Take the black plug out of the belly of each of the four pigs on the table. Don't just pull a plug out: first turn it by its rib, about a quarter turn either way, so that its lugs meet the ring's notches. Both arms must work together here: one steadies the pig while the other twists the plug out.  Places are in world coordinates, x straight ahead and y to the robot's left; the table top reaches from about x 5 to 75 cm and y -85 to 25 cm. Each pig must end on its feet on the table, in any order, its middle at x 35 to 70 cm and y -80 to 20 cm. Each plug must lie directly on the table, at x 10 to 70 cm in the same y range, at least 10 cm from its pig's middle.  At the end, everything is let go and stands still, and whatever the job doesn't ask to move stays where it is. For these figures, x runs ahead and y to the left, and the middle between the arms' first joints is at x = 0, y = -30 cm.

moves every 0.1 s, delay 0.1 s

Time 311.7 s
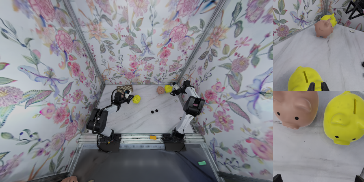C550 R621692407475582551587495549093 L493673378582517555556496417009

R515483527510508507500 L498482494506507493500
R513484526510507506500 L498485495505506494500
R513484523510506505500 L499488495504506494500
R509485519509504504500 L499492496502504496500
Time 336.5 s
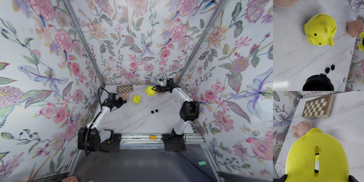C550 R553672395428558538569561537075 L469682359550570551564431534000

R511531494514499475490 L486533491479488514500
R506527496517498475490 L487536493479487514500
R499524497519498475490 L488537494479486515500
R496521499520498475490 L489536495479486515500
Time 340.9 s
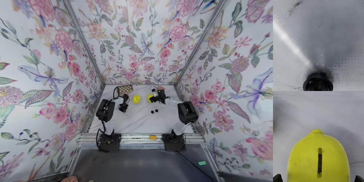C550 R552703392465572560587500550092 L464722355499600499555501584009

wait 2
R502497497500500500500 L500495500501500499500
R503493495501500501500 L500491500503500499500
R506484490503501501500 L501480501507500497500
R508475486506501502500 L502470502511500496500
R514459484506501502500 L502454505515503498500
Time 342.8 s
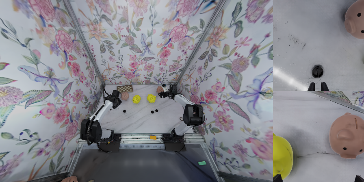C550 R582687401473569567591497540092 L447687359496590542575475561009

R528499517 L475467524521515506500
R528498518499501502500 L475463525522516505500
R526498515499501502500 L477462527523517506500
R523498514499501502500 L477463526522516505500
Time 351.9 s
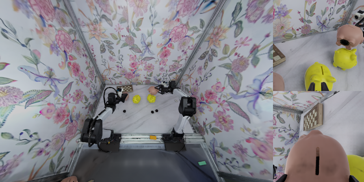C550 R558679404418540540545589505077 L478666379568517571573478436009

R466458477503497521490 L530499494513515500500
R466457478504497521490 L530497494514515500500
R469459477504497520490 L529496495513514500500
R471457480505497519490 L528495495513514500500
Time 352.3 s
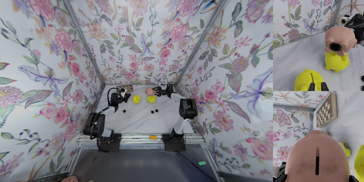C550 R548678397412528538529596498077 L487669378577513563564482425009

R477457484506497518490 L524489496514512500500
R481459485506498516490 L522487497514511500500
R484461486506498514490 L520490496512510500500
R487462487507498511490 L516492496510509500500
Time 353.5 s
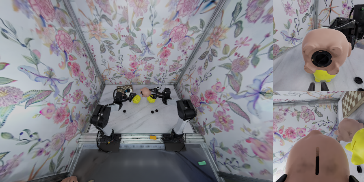C550 R536671390407505536502600492077 L500667379588503548548494412009

R500481498507500502490 L503498496504503501500
R501482498507500502490 L502499496504503501500
R500484498506500501490 L502499496503502501500
R501486498505500501490 L502500497503502500500
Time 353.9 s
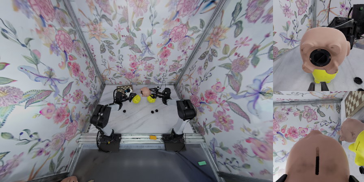C550 R536670390407502536500600495077 L500666379589502546546497411009

R501488498504500500490 L501500498
R500489498504500500490 L501501498
R500492498 L500502498
R500496499 L500502499
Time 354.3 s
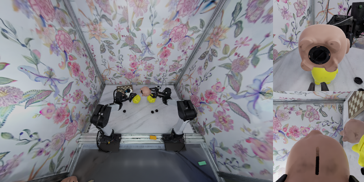C550 R536666389407501536500600498077 L501665378589500545545499411009

L500503499
R500502500 L500503499
R500502500 L500503499
L499504499
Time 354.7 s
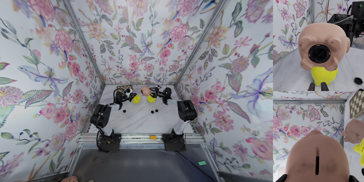C550 R536666389407501536500600499077 L501665378589500545545499411009

L499503500
L499503500
hold
hold
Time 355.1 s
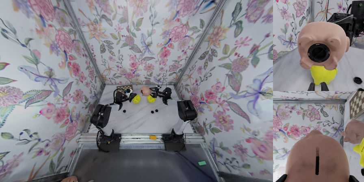C550 R536666389407501536500600499077 L501666378589501545545499411009

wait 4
L508500503502501501500
L516499506504503502500
L521496508507504502500
L521490510509504502500
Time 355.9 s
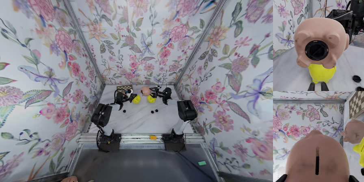C550 R536666389407501536500600499077 L505669379591502542542500409009

L516487510510503501500
L510488508508501501500
L509490507507501501500
L509489506507501501500
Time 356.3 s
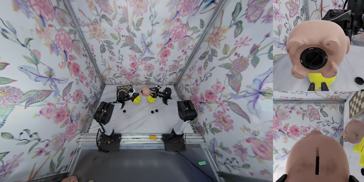C550 R536666389407501536500600499077 L508668380592501539539505408009

L511489507507501501500
L510490507506501501500
L510491507506501501500
L509492507505501501500
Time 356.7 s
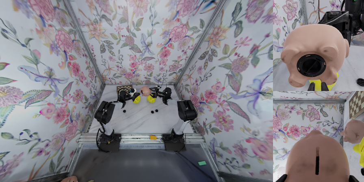C550 R536666389407501536500600499077 L511667381593500538537509408009

L506493506521501507500
L504493505536500513500
L502493504549499518500
L502492504557499521500
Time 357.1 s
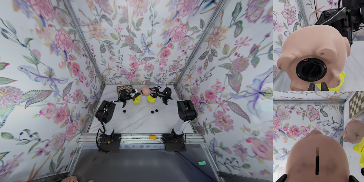C550 R536666389407501536500600499077 L512667381593500537534541415009

L502492504544499516500
L502492504529499510500
L502492504515499505500
L502492504508500502500
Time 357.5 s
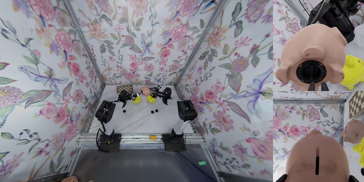C550 R536666389407501536500600499077 L512667381593500537528566430009

L502492504505500501500
L502492504504500500500
L502494503
L501498502
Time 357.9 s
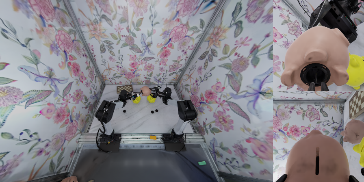C550 R536666389407501536500600499077 L512664382593498537528569433009

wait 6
R497500499 L500502499499500500500
R495500498500499500490 L500503499498500500500
R493500496 L500504499
R491500495500497500490 L499503499
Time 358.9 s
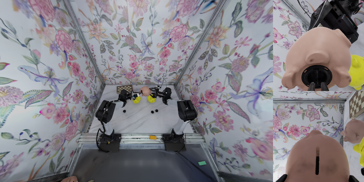C550 R536666389407501536500600499077 L513665382593499537527569433009

R491500495 L499503499
R491500495500497500490 L500503499
R491500495 L499503499
R490500495500497500490 L499503499
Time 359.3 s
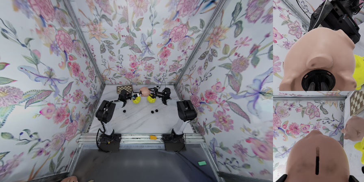C550 R533667387406501534501600499077 L513665382593499537527569433009

R492500496 L499503499
R493499496 L500502499
R494499497 L500502499
R494500497 L499502499
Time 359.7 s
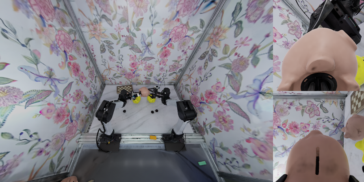C550 R532667387406501533501600499077 L513665382593499537527568432009

R495500497 L500502499
R495499497
R496499498
R497500498
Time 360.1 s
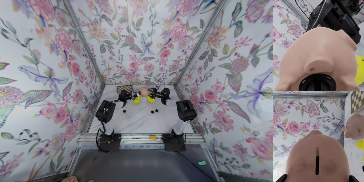C550 R531667386405501533501600499077 L512666382593500537527568432009

R498500498
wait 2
R498500498
R496500498500499500490
R497500498 L500499499501500500492
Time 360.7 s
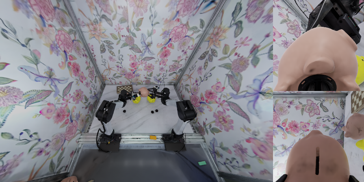C550 R531667386405501532501600499077 L512666382593500537527568432005

R497500498 L500499500501500500492
R497500497
R497500497
R497500497
R497500498 L500499500482500493500
R498499498 L500499500464501486500
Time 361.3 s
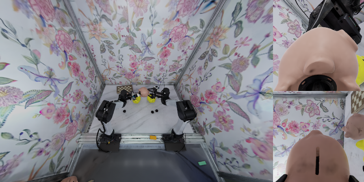C550 R531667386405501533501600498077 L512666382593499537530562428001

R498499498 L500499500448501480500
R498499498 L500499499440501477500
R498499498 L500499499437501476500
R498499498 L501499499435501475500
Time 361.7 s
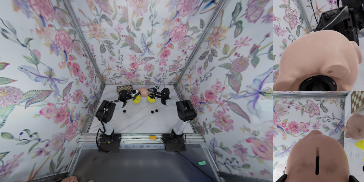C550 R531667386406501533501600498077 L512666383592500538538510408001

R498499498 L501499499433502474500
R498499498 L501499498432502474500
R498499498 L501499498432502474500
R498499498 L501499498432502474500
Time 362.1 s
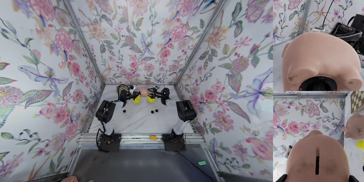C550 R531667386406501533501600498077 L512666383592500538532446423001

R498499498 L502499498451502481500
R499499498 L502499498469502488500
R499499498 L502499497484501494500
R499499498 L502499497492501497500
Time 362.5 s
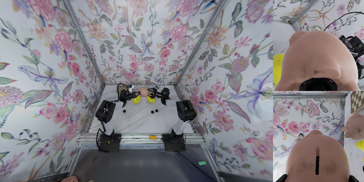C550 R531667386406501533501600498077 L512666383592500538524421444001

R499499498 L502499497496501498500
R499499498 L502499497
R499499498 L502498498
R499498498 L502498498
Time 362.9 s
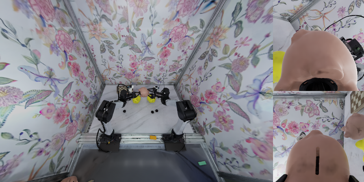C550 R531667386406501533501600498077 L512667382592500539522418447001

R499499498 L502498498
R499499498 L499498497
R499498498 L496498496501500501500
R499498498 L492498494
R500498499 L489498493500499501500
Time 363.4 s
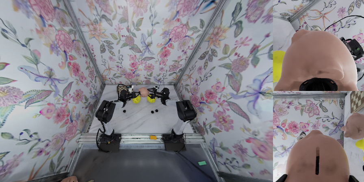C550 R530667386405502532501600497077 L511667382592500539522418448001

R501498500 L485498492500498501500
R503498502 L481498493500497501500
R510497507502503495490 L475499491497496505500
R517495513504506489490 L469500491493495510500
